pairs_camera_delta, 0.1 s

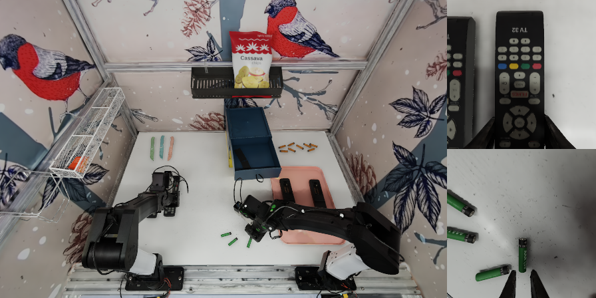R 118 321 823, -17 51 85, 65 -59 48, 18. L -237 224 936, 1 21 98, 100 0 -1, 48. Camera 880, -1 -64 -77

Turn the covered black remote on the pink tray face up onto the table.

R: position x=+0 y=+5 z=+4 rotation rx=+0.0 ry=-0.1 rz=-0.1 grip=-1 | L: position x=+0 y=+0 z=+0 grip=-18
